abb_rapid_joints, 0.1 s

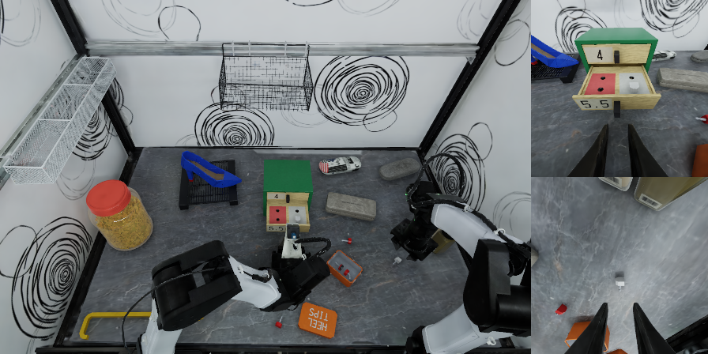R joints -7 91 58 -54 3 48, 274 -344 70, 5 -7 -100, -81 -59 0, 34. L joints -66 113 51 19 -58 -36, 299 -18 80, 93 -3 -36, -3 -100 -1, 26. Camera -117 58 861, 64 -1 -76, 0 -100 1
T_ROB_R: MoveAbsJ [-7.2,90.9,57.8,-53.9,2.7,47.6], vmax, fine, tool0;
T_ROB_R: g_MoveTo 33.9;
T_ROB_L: MoveAbsJ [-65.8,112.6,51.4,19.3,-57.6,-36.4], vmax, fine, tool0;
T_ROB_L: g_MoveTo 26.3;

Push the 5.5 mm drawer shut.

T_ROB_R: g_MoveTo 34.1;
T_ROB_L: MoveAbsJ [-65.5,112.3,51.8,19.1,-58.2,-36.5], vmax, fine, tool0;
T_ROB_L: g_MoveTo 26.7;
